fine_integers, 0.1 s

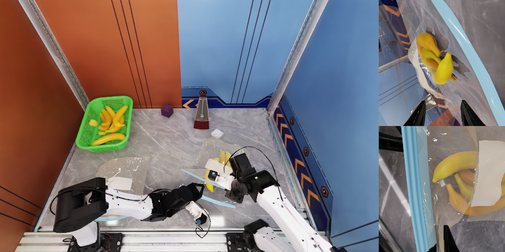R 178 -222 116, 30 19 -94, 89 -40 20, 7. L 191 -100 79, 59 -62 -52, -11 58 -81, 45. Camera -132 -63 880, 65 0 -76, 0 -100 0
17793,-22239,11598,25639,17186,5651,728,19144,-9975,7927,-5149,23185,-11384,4472

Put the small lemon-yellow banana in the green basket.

17791,-22241,11597,25638,17186,5655,0,20645,-10626,7275,-4760,22706,-11629,4504
